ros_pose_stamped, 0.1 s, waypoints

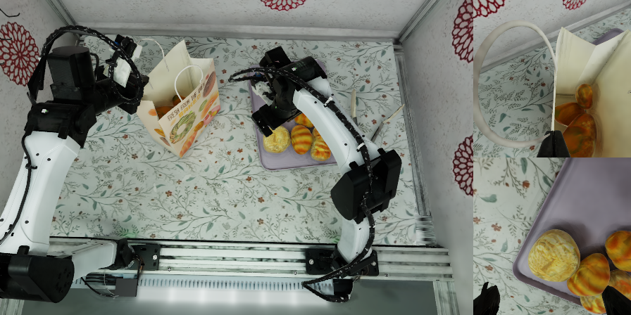R 370 -109 137, 6 4 -100, 60 -80 0, 92. L 402 222 275, 69 -41 -60, -52 -85 -2, 2. Camera 35 1 874, 29 0 -96, 2 -100 1
right_pose: {position: {x: 0.3704, y: -0.1091, z: 0.1374}, orientation: {x: -0.948, y: -0.317, z: -0.033, w: 0.012}}
right_gripper: {position: 0.0917}
left_pose: {position: {x: 0.4016, y: 0.2221, z: 0.2747}, orientation: {x: 0.860, y: -0.247, z: 0.432, w: 0.113}}
left_gripper: {position: 0.0017}

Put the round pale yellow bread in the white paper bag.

right_pose: {position: {x: 0.3603, y: -0.1173, z: 0.1234}, orientation: {x: -0.948, y: -0.319, z: 0.008, w: 0.001}}
right_gripper: {position: 0.0924}
left_pose: {position: {x: 0.4012, y: 0.2219, z: 0.2749}, orientation: {x: 0.860, y: -0.249, z: 0.432, w: 0.112}}
left_gripper: {position: 0.0000}
